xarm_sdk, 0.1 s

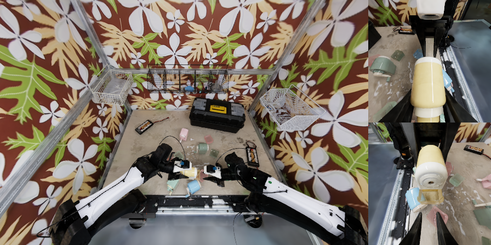R 118 -52 134, 8 82 -57, 100 -9 1, 27. L 130 48 158, -7 -83 -56, -100 8 0, 47. Camera -44 63 795, 63 0 -78, 0 -100 0
right.set_servo_cartesian([118.1, -52.2, 133.9, 179.2, -55.4, 85.6])
right.set_gripper_position(241)
left.set_servo_cartesian([130.1, 48.2, 157.5, -179.8, -55.9, -94.9])
left.set_gripper_position(423)

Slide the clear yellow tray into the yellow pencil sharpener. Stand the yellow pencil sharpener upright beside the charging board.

right.set_servo_cartesian([120.6, -36.2, 134.0, 178.8, -55.6, 85.7])
right.set_gripper_position(235)
left.set_servo_cartesian([130.2, 48.2, 157.6, -179.8, -55.9, -94.9])
left.set_gripper_position(2)
